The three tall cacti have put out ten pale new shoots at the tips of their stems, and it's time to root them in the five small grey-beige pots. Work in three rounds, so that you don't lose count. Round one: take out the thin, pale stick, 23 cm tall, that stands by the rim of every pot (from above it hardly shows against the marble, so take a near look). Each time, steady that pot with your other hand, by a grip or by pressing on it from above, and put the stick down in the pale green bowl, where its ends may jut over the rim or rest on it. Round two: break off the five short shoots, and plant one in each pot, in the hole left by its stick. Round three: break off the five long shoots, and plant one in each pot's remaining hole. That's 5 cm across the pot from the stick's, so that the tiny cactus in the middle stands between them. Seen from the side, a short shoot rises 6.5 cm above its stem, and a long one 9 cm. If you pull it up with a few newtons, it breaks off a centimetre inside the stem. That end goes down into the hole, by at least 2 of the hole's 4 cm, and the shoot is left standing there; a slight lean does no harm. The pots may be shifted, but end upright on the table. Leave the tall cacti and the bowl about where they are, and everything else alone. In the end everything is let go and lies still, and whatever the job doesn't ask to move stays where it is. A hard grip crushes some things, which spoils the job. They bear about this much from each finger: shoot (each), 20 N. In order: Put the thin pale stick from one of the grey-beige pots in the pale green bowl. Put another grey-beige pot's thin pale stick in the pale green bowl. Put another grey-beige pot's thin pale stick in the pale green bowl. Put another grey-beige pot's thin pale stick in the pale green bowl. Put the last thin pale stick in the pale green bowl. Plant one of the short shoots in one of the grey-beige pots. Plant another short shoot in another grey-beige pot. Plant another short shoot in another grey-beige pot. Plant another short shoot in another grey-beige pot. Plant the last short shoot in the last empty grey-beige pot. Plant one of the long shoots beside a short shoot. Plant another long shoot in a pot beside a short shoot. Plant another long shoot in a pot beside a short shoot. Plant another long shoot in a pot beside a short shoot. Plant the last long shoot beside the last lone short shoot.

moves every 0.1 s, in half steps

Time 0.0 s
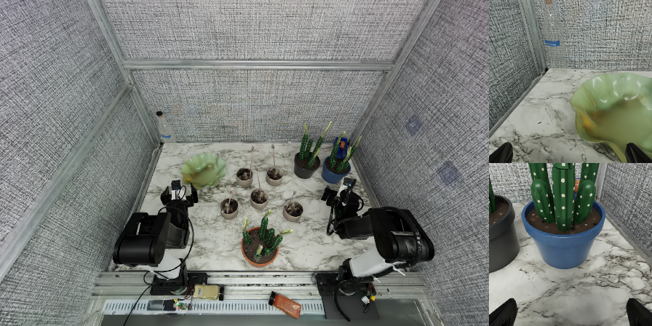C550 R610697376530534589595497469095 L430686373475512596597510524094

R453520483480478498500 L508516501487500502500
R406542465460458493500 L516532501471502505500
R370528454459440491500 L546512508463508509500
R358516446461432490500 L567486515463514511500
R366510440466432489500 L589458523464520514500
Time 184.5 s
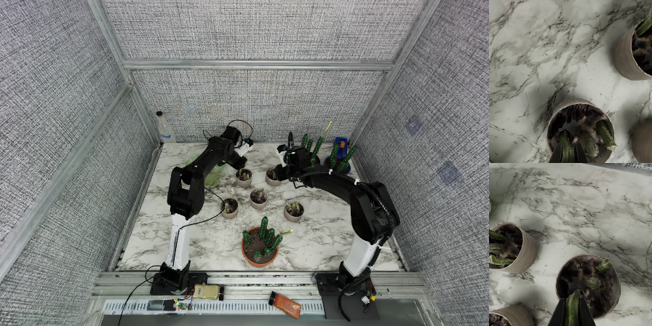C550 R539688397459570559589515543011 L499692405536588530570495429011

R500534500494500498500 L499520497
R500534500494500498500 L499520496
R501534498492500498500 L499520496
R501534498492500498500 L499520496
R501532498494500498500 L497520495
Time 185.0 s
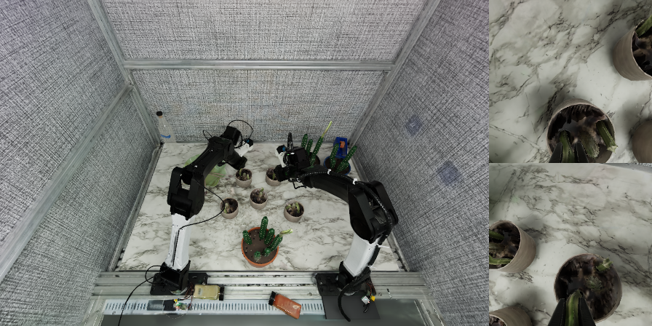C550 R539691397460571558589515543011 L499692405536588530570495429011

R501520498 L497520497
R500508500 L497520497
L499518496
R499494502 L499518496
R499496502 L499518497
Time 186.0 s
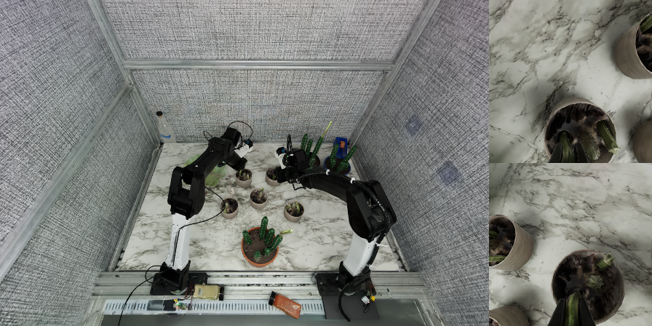C550 R539693397460571558589515543011 L499694405536589528571494430011

hold
hold
hold
hold
R501492498498500499511 L501494498500502500510
R501488496498498499511 L499490497499502502510
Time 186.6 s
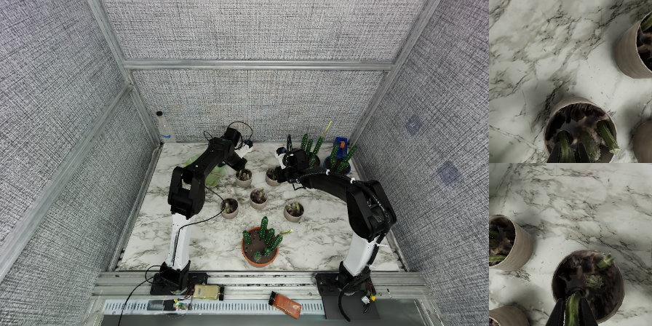C550 R539693397460571557589515543017 L499694405536589528571494430017

R502468492498498499508 L497480491497502501507
R505446491 L494468486495500503500
R511418493502500501500 L497422484500502500500
R515396492504502499500 L500376485506504496500
R537376508515510500500 L508366469510512489500
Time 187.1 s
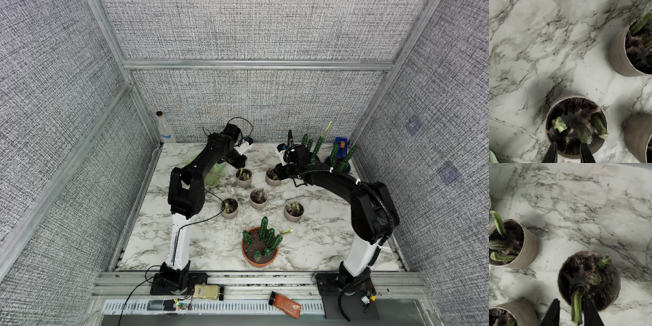C550 R539685397460572557589515543021 L499686404536589528571493430020

R558372523521520500500 L513370447511518485500
R596384535525526495500 L517368409512528481500
R621394543524530491500 L520354387518532476500
R626404539518522491500 L522352366521534475500
R620406531514510490500 L527356357521534475500
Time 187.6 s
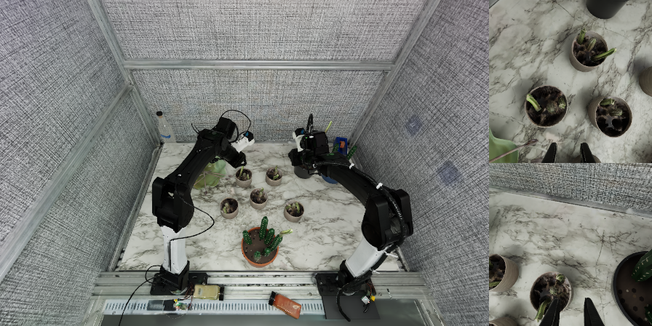C550 R557667405470564571595510530021 L501666388550582527560490421020

R622386525518506489507 L526374355518532478508
R624368521525504489507 L521392356514528483508
R630356515532520491500 L517414350510522489500
R633352511540534492500 L515426343507520490500
R618370500540542494500 L516430339510520489500
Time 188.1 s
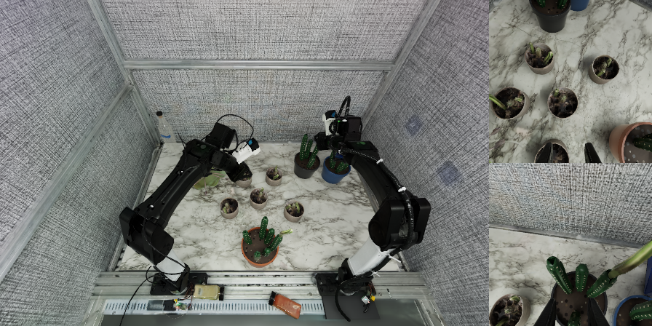C550 R583647412484553583599503516027 L506649360561575525546492411027

R608384499542546495500 L519428342511522487500
R573422501529534495500 L525432344512524483500
R548460501516522497500 L528436347514526482500
R527484500507514498500 L530446348515530480500
R520492498504510499500 L535446354518532476500
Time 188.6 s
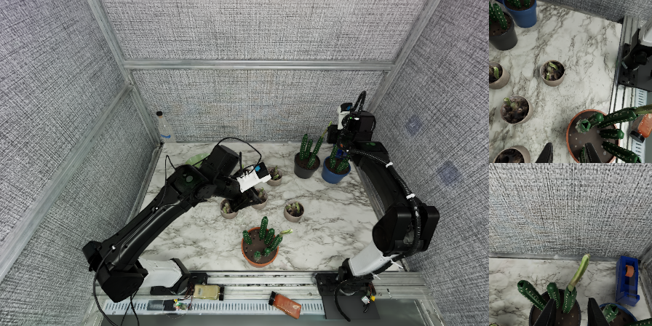C550 R592637413497543590600500503027 L512640331571569516527494404027

R516492497504508499500 L534452364518534476500
R514494496503506499500 L533454372518532476500
R514492496503506499500 L525470409514524483500
R512492495 L520482439509518490500
R512492495 L509484478508506494500
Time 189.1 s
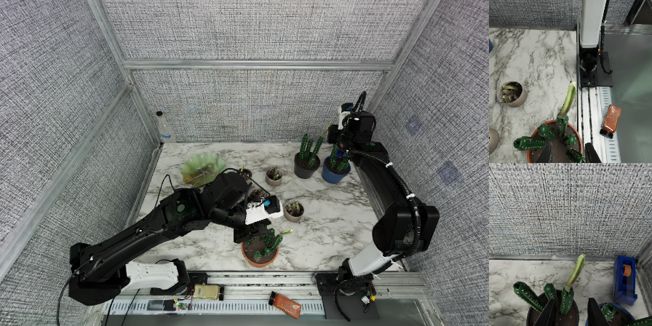C550 R594638413499542591600500501027 L519636304579561500501498400027

R508492496 L503486497508500494500
R504490495 L501484503506498494500
R501488496 L501484504506498494500
R499490496 L499484502506498494500
R499494497 L499484502506498494500
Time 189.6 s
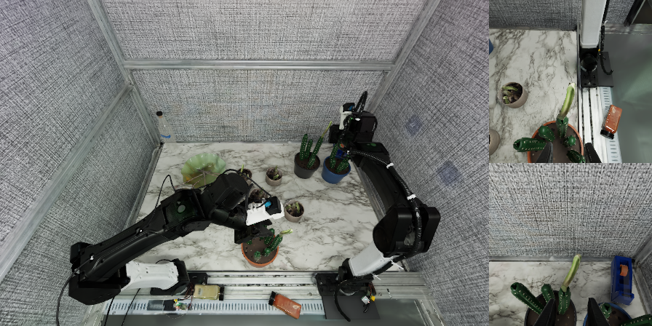C550 R594637412501541591600499499027 L519636304579561500501499400027

L499486502504498495500
L498488499
L496490499
L496490499
L498494499
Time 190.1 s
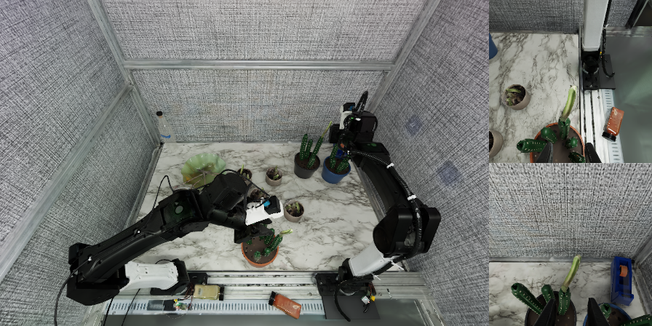C550 R594636412501541591600499499027 L519635305580560502502501400027

hold
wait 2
R494518498489498507500 L496512505505496512500
R490532497479496514500 L491524510507492523500
R490544505466494527500 L496532511514490542500
R490548518456492538500 L502540513519490559500
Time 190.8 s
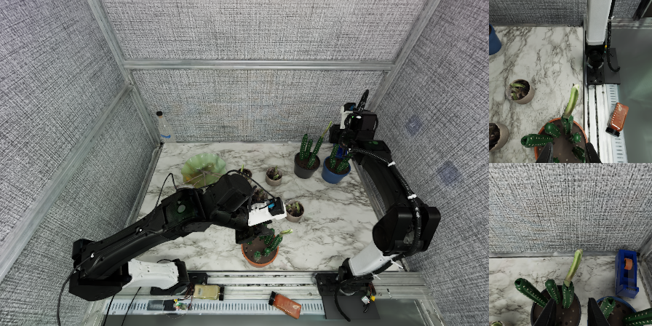C550 R594637411499546589600504499027 L519635305577564505504504400027

R494546538456494538500 L518538508520494561500
R492552544456494538500 L523538507521494559500
R492548546466494527500 L530534505515496545500
R494540544477496518500 L535528503511498531500
R496536539486496510500 L530526504506498521500
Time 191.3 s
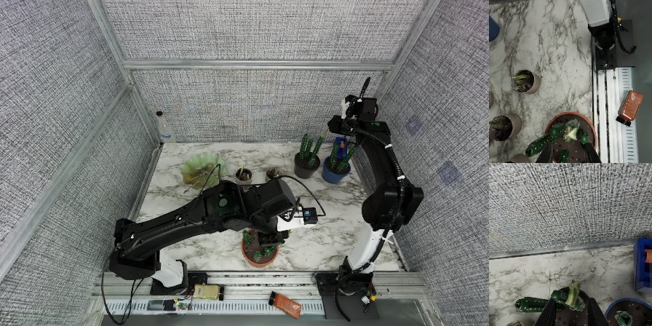C550 R596640423489558581598522498027 L531638304557581513500515401027

R497532537492498506500 L529522501503500511500
R495528530492498504500 L519522500499500508500
R496524524493498502500 L511518499499500508500
R495520515493496502500 L508514501500498506500
R495520509493496502500 L506510500500498506500
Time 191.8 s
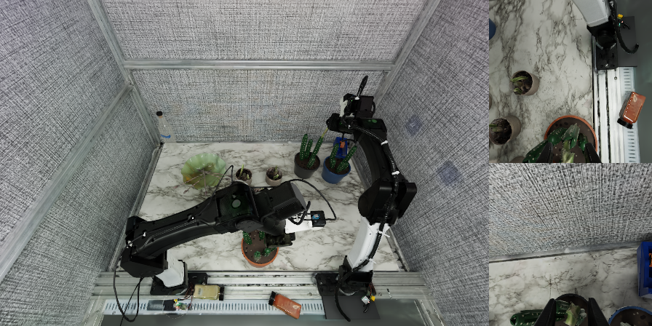C550 R596642427488558580597523498027 L534640304555583513500516401027

R494522506493496502500 L503510503
R496522507493496502500 L501508503
R496522507493496502500 L499510502
R496522507493496502500 L499510502
R496522505494498500500 L497508501
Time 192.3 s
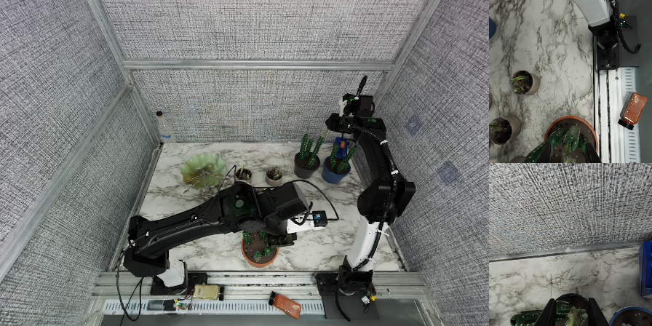C550 R595643428487559579597524498027 L535641304554583514500516401027

R497516501 L496504499
R498506499 L496502499
hold
hold
hold
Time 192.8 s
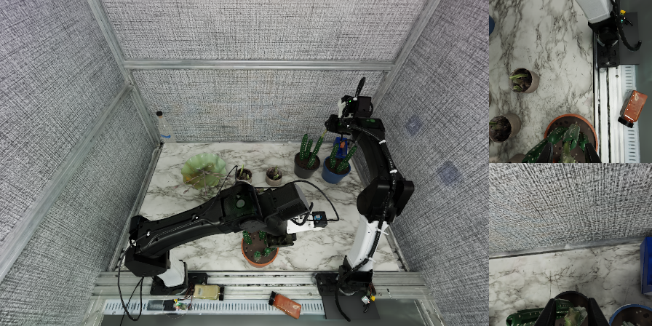C550 R595645428487561578597524498027 L535642304553584514500516401027

hold
hold
R500498500502500501482 L500500500500500500482
R502496501502500501482 L500500500500500500482
R500498500502500501490 L500500500500500500490
hold
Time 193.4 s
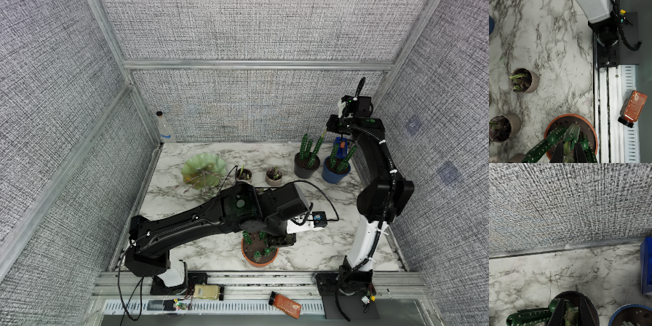C550 R595645428487561578597524498011 L535642304553584514500516401010

hold
hold
hold
hold
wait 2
R501498496
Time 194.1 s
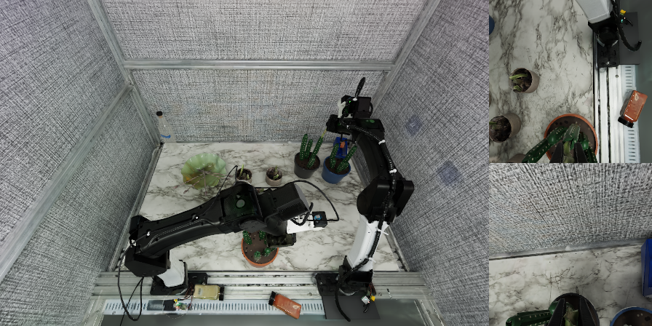C550 R595645428486560579597524498011 L535642304553584514500516401010

R501498496
R501498496
R499498496
R499498496
R499498496
R501498496
R501498496
R501498496
R499498496 L500500500500500500518
R499498496 L500500500500500500518
L500500500500500500510
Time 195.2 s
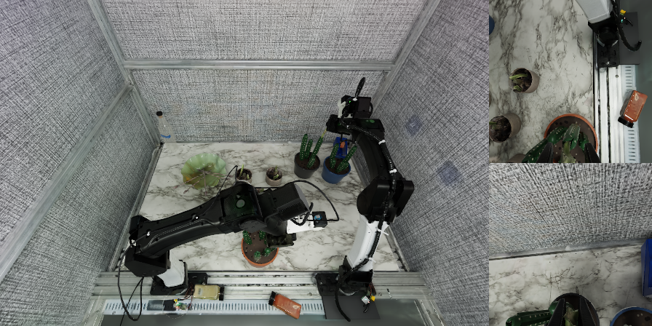C550 R595645428486560579597524498011 L535642304553584514500516401027

hold
hold
hold
L500500500500500500481
L500500500500500500481
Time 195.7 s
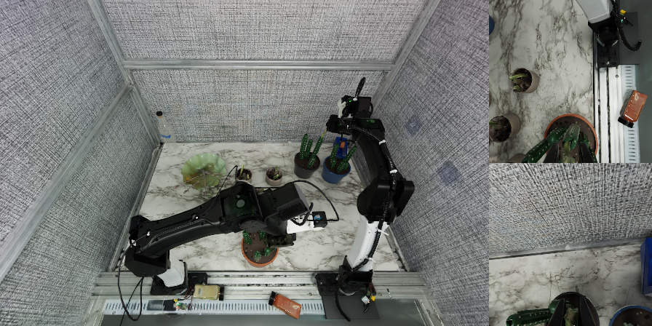C550 R595645428486560579597524498011 L535642304553584514500516401014

L500500500500500500491
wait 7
R500498500498500499500 L496498499
R499500496 L492498498499502502500
R500492494496500501500 L490490497499500504500
R501486492494500500500 L486480498
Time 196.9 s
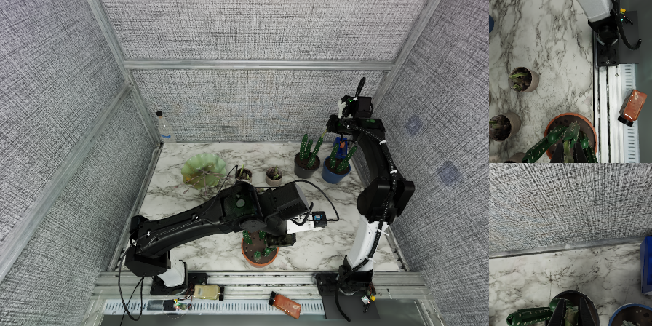C550 R595645427486561578597524498011 L534641304552584513500516401009

R501474492 L488470498499502504500
R499470497 L489464496
R499480502497500501500 L484468497
R500498506496500501500 L480476498
R502514501494500500500 L471484499498502506500
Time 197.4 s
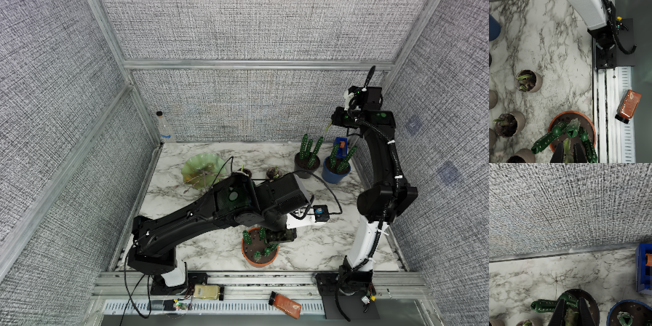C550 R595631423487558580597524499011 L533633304553584514500516401009

R501516496494498500500 L464484501
R502516494 L468488502499500502500
R501510492 L472484502
R502502494 L480484502
R503496499 L482482503
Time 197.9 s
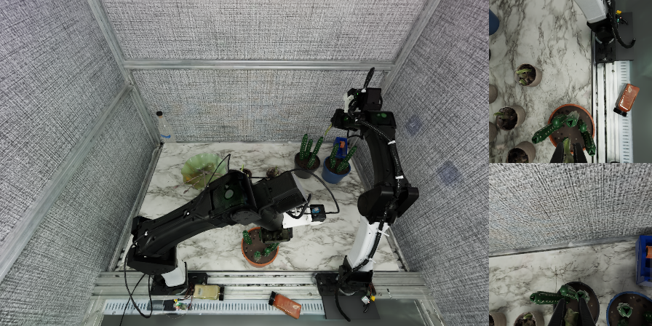C550 R595633421486561578597524498011 L530632304551585513500515401009

R503496503 L485484501
R502500507 L487486502
R502504507 L487488502
R502504507 L487488502
R502504507 L489488501
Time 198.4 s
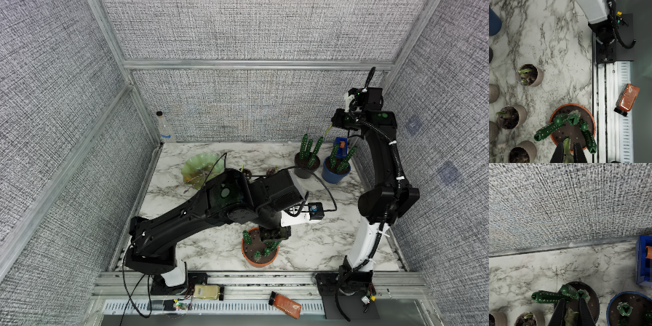C550 R595633421486561578597525498011 L529631304552585514501516401009

R502502507 L492494498
R502502507
R500500506 L502504501
R500502506 L502506501
R500502506 L502506501
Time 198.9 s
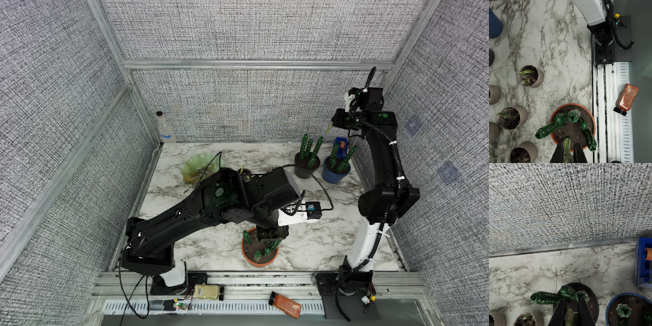C550 R595632421486560579597524499011 L528629304553584513500516401009

R501504504 L502506501
R501504504 L502504501
R501504504 L502504501
R499506502
R499504502
R499504502
R487496500504502499500 L501504515499488496500
R475486498511502497500 L501504530501478490500
R442494473511498497500 L483510558500458485500
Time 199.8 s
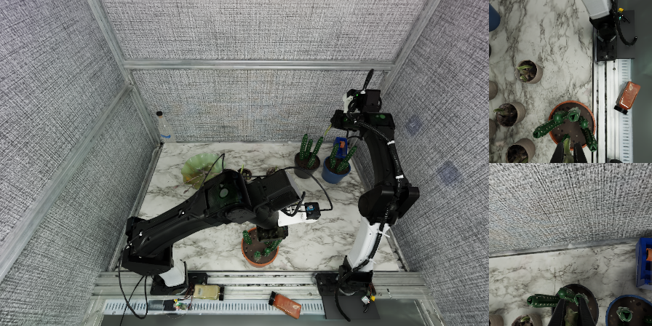C550 R594636422486561578597523499011 L527633306550585514504514401009

R412486446513496498500 L467504577501444477500
R379476419516486497500 L448508597500434473500
R368468409518480497500 L443514606500430473500
R366484406516472497500 L444526616502430475500
R368502407514466496500 L447534626502432475500
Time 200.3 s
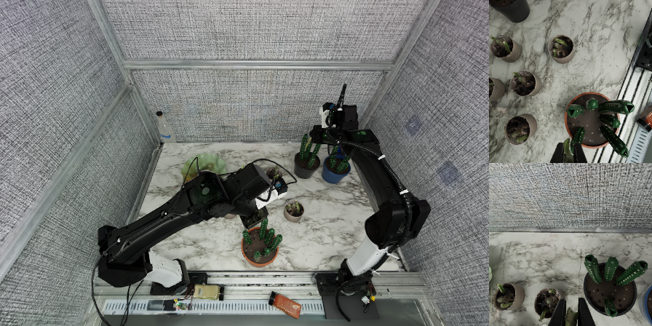C550 R571639407476560576597521513011 L515641321547583530539511409009

R371518410513460494500 L448546635503432478500
R373522411513456492500 L447550638505432478500
R374522415514456494500 L449558637507432479500
R375522418518458497500 L449564639509432480500
R377530425519460500500 L446572634508434482500
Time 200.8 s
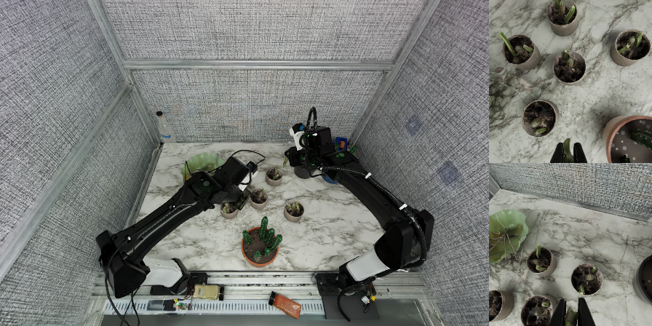C550 R544650389458561567590516541011 L500659346533583545575506434009

R380538430520464502500 L444574633510434482500
R381560438518466502500 L454578617507442485500
R382578443516468501500 L461580601506450489500
R398580450514474502500 L478562567509470492500
R412582459512478502500 L490546539510484495500
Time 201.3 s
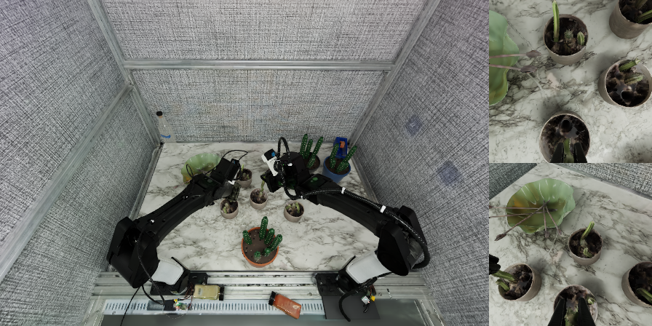C550 R518670372441559555575513565011 L488680363519583552593502463009

R449570477508488502500 L496522520509492497500
R478556491506496502500 L498506514507494498500
R499530497504500501500 L500494515507494498500
R505518497503502499500 L500492515507494498500
R504508499 L498494512506494500500
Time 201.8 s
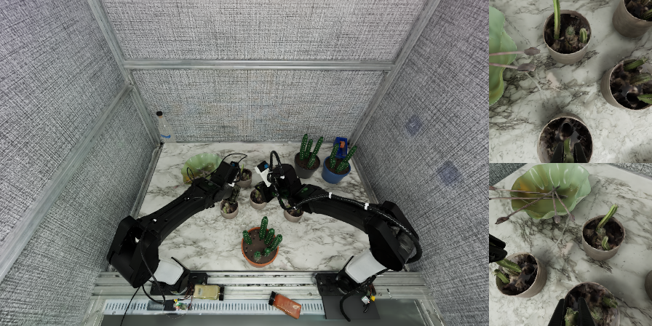C550 R514680369439559553571512569010 L488682364519583553593502464009

R505508497 L498494512504494499500
R504506499 L496494511504494499500
R504506499 L497494510504494499500
R504506499 L497496510504496499500
R504506499 L498496508
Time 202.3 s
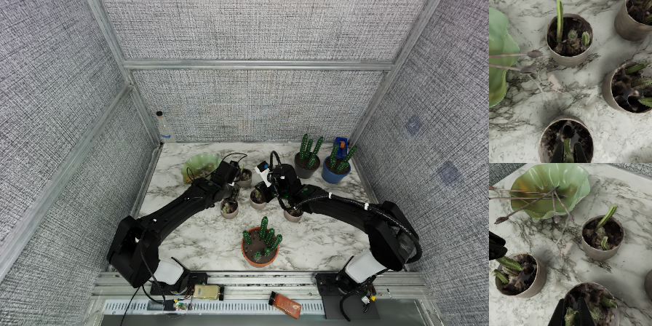C550 R515680369439559553572512569010 L488682365518582554594502465009

R504506499 L498498506
R503504497
hold
hold
R498496499
